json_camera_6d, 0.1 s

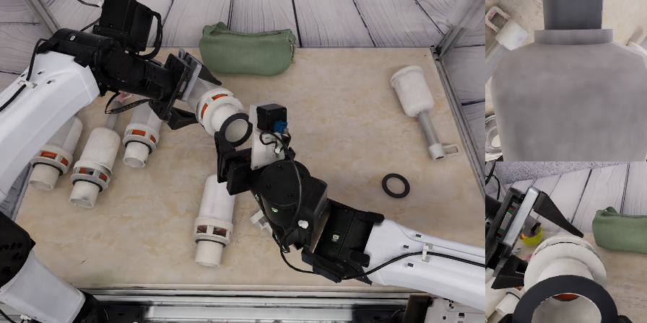R -6 -42 514, -42 -71 57, 90 -23 38, 63. L -72 -119 597, 69 12 71, 47 -82 -32, 72. Camera 695, -1 -47 -88
{"right": {"position": [-0.006, -0.042, 0.514], "rotation": [0.137, -0.672, -0.728, 0.898, -0.226, 0.378], "gripper": 0.063}, "left": {"position": [-0.072, -0.119, 0.597], "rotation": [-0.547, -0.556, 0.626, 0.475, -0.822, -0.316], "gripper": 0.072}}

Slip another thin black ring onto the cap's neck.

{"right": {"position": [-0.008, -0.037, 0.526], "rotation": [0.110, -0.680, -0.725, 0.901, -0.240, 0.362], "gripper": 0.047}, "left": {"position": [-0.075, -0.123, 0.598], "rotation": [-0.561, -0.558, 0.612, 0.469, -0.823, -0.321], "gripper": 0.054}}
